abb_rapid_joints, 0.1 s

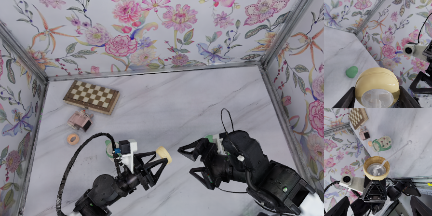R joints 38 61 68 -48 -20 93, 201 -70 297, 35 72 -60, -55 -37 -75, 81. L joints -46 64 25 36 12 -43, 230 12 246, 52 -85 -4, -62 -41 67, 56. Camera 50 2 902, 47 -2 -88, -8 -100 -2
T_ROB_R: MoveAbsJ [38.0,61.2,68.2,-47.7,-20.5,93.1], vmax, fine, tool0;
T_ROB_R: g_MoveTo 81.2;
T_ROB_L: MoveAbsJ [-46.0,64.3,25.0,36.4,12.4,-42.6], vmax, fine, tool0;
T_ROB_L: g_MoveTo 56.2;

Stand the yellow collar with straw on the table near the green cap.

T_ROB_R: MoveAbsJ [37.9,61.2,68.4,-47.6,-20.5,92.9], vmax, fine, tool0;
T_ROB_R: g_MoveTo 80.0;
T_ROB_L: MoveAbsJ [-47.8,66.4,23.8,42.8,11.5,-40.9], vmax, fine, tool0;
T_ROB_L: g_MoveTo 45.7;
